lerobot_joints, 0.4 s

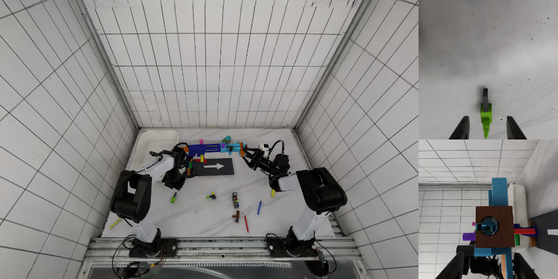R joints 8 103 34 71 -44 93, 393 -122 181, 59 81 0, -1 1 -100, 48. L joints -15 98 64 -62 -1 0, 258 232 61, -10 4 -99, -30 -95 -1, 32. Camera -120 61 893, 65 0 -76, 0 -100 0
{"right_j1.pos": 8.4, "right_j2.pos": 103.0, "right_j3.pos": 33.9, "right_j4.pos": 70.8, "right_j5.pos": -44.5, "right_j6.pos": 92.7, "right_grip.pos": 52, "left_j1.pos": -15.5, "left_j2.pos": 97.9, "left_j3.pos": 63.6, "left_j4.pos": -61.7, "left_j5.pos": -1.4, "left_j6.pos": -0.1, "left_grip.pos": 34}

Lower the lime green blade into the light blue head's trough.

{"right_j1.pos": 8.4, "right_j2.pos": 103.0, "right_j3.pos": 33.9, "right_j4.pos": 70.8, "right_j5.pos": -44.5, "right_j6.pos": 92.7, "right_grip.pos": 52, "left_j1.pos": -15.1, "left_j2.pos": 99.8, "left_j3.pos": 63.7, "left_j4.pos": -63.9, "left_j5.pos": -2.0, "left_j6.pos": -0.5, "left_grip.pos": 34}
